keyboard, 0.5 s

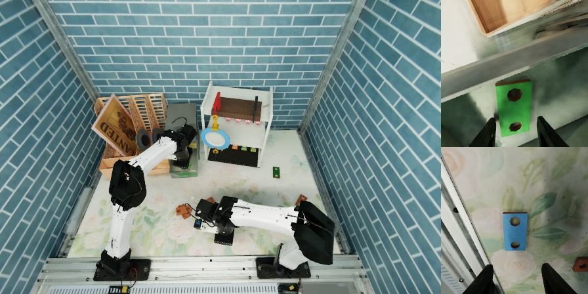R 22 825 233, 1 100 1, 16 -1 99, 54. L -169 811 563, -2 98 22, 21 -21 96, 45. Camera 894, 0 77 64, 100 -1 0

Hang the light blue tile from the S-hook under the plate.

R> a8 f25 w2 i1 j2 L> d1 s1 x1
